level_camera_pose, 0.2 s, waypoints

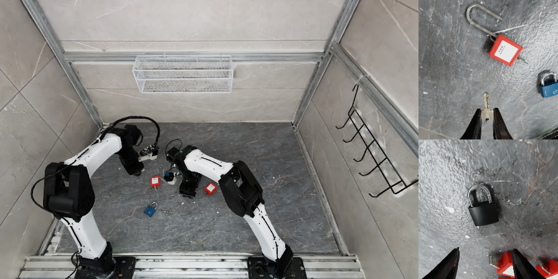R -74 830 412, 4 100 -4, 25 3 97, 58. L -317 773 467, 0 100 -1, 62 -1 -79, 16. Camera 880, 0 76 65, 100 0 0
R481708353504600496525503597058 L421693367500600499562499421016

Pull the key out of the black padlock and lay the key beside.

R487700354499600499549501587058 L424694364500600500557500418009
